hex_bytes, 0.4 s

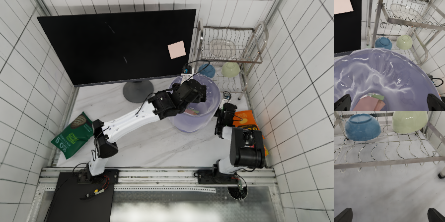R 316 870 527, 13 43 90, 99 1 -15, 93. L 119 626 467, 41 45 80, 91 -29 -30, 92. Camera 955, 0 88 48, 100 0 0

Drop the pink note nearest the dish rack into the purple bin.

8008008008008008000008068097F7800800800000
